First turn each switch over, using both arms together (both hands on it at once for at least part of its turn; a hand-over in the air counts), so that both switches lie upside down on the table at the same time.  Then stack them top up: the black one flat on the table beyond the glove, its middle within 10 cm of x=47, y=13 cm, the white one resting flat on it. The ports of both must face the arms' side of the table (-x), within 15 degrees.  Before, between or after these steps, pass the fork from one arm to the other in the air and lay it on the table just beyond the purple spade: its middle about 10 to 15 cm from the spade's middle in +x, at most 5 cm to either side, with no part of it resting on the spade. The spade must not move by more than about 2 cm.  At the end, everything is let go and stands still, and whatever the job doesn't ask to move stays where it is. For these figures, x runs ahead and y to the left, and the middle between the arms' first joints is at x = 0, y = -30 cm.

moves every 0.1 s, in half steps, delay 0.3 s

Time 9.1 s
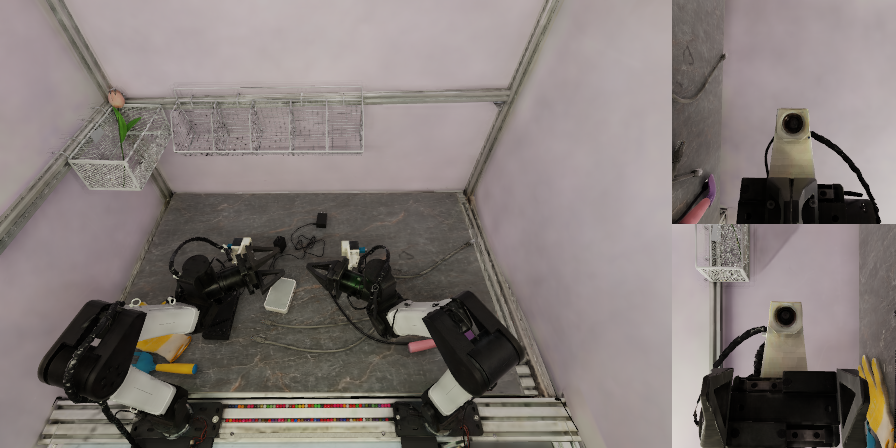C551 R480669361410501543500600498000 L462670365591502542501400503093

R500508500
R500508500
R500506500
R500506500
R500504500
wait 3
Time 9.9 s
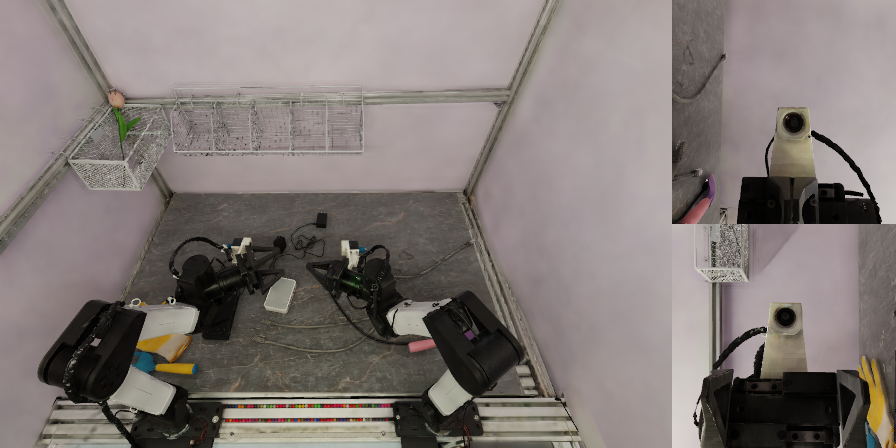C551 R480670361410502543500600497000 L462670365591502542501400503093

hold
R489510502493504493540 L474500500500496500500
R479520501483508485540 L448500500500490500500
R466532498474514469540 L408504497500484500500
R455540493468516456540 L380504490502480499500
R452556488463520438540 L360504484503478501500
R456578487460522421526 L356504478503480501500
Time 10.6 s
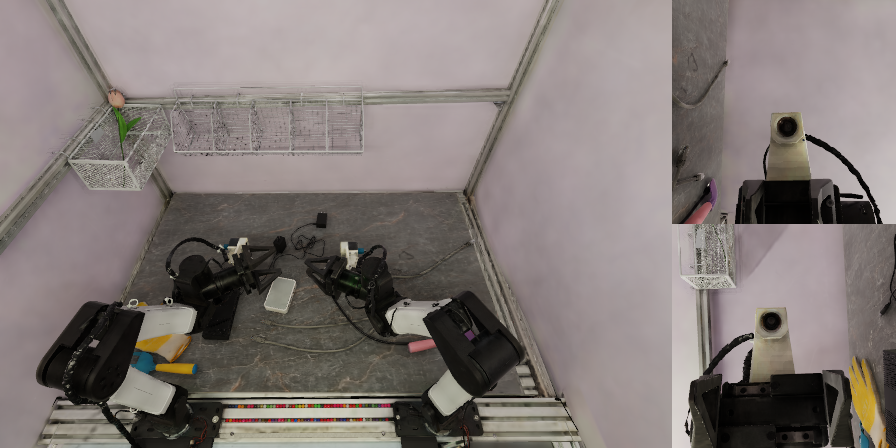C551 R477672362411510544506599489046 L456670366588502548501400504093

R465598482462520406510 L364502472504482500500
R473614477464518395500 L376506469503486501500
R484634475468514383500 L404508468502494499500
R494640468473508375500 L424504470503498501500
R504630465484500373500 L465504475
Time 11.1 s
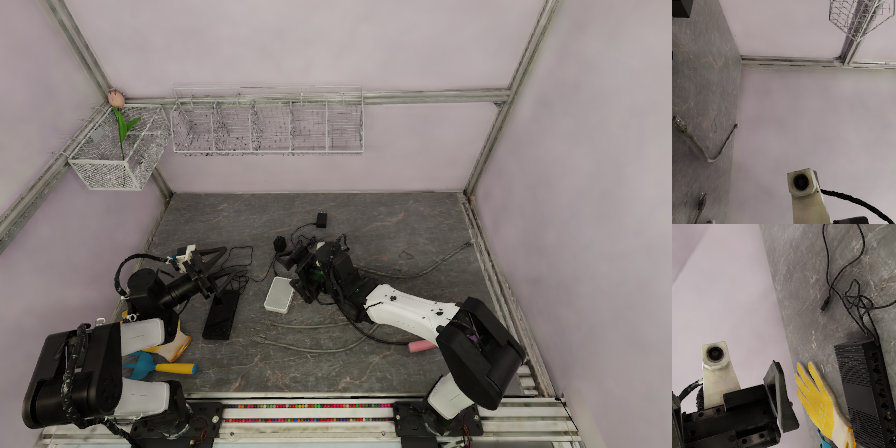C551 R462673360425548545538588472091 L424672366574502567500400504093

R510614463491494373500 L492508479499508498500
R520600464497488376500 L508508483499508498500
R529590463501484381500 L506508487499506498500
R544576465502484395500 L504508488
R555562467503484408500 L504508491
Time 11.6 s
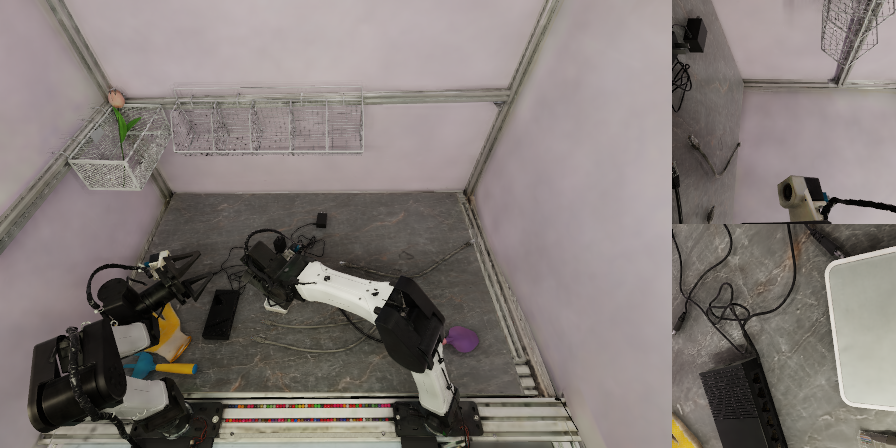C551 R448690357468586540583545467091 L414671364572501569500400501093

R562540475501488431500 L502508492
R560524483502492451500 L500504496
R552516489499496465500
R540514492500498474500
R532512491501498478500
